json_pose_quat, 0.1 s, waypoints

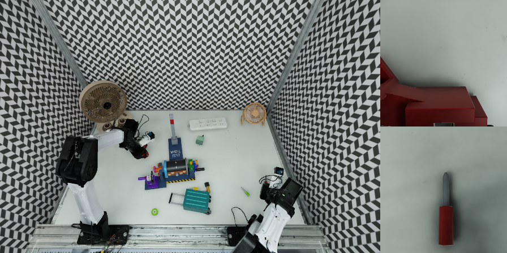R 188 -416 58, 62 -19 -76, -29 -96 0, 29. L 387 215 29, 17 -20 -97, -76 -66 0, 41. Camera -114 -60 871, 64 1 -77, 1 -100 -1
{"right": {"position": [0.188, -0.416, 0.058], "rotation": [0.050, 0.929, -0.136, 0.342], "gripper": 0.029}, "left": {"position": [0.387, 0.215, 0.029], "rotation": [0.055, 0.902, -0.411, 0.117], "gripper": 0.041}}

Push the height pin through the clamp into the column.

{"right": {"position": [0.193, -0.417, 0.052], "rotation": [0.050, 0.930, -0.133, 0.339], "gripper": 0.030}, "left": {"rotation": [0.054, 0.903, -0.410, 0.116], "gripper": 0.028}}
